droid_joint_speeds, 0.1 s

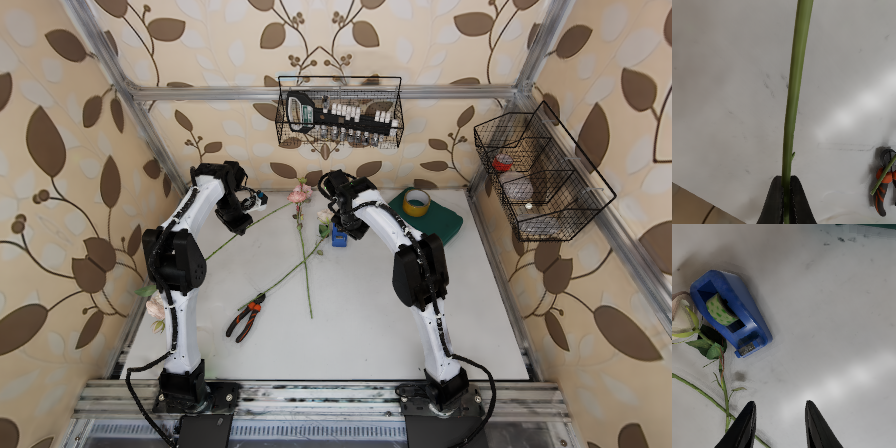R joints 29 128 120 -70 10 64, 434 -91 138, 28 -4 -96, -56 -81 -13, 32. L joints -7 130 125 -84 -1 37, 443 255 130, 4 1 -100, -70 -71 -3, 3. Camera -139 -61 899, 62 2 -78, 1 -100 -2

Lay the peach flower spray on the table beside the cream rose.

[0.51, 0.08, -0.07, 0.15, -0.20, 0.68, 0.64, 0.21, 0.64, 0.71, -0.08, 0.01, -0.75, 1.00]
